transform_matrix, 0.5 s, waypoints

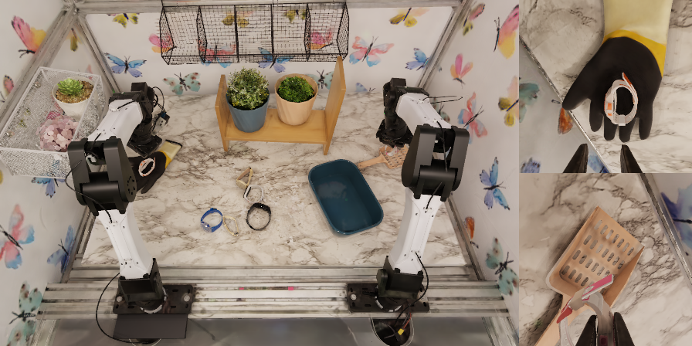R 439 -413 95, 10 -36 -93, -54 -80 26, 11. L 410 387 122, 12 34 -93, -45 -82 -35, 25. Camera -178 9 883, 55 2 -83, 0 -100 -2
right matrix: 0.837 -0.538 0.098 0.439 -0.473 -0.802 -0.364 -0.413 0.275 0.259 -0.926 0.095; gripper: 0.011
left matrix: 0.885 -0.451 0.119 0.410 -0.463 -0.820 0.336 0.387 -0.054 -0.353 -0.934 0.122; gripper: 0.025

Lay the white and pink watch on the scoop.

right matrix: 0.823 -0.562 0.083 0.453 -0.499 -0.785 -0.367 -0.445 0.271 0.260 -0.927 0.058; gripper: 0.007
left matrix: 0.883 -0.455 0.114 0.409 -0.465 -0.822 0.329 0.388 -0.056 -0.344 -0.937 0.122; gripper: 0.026
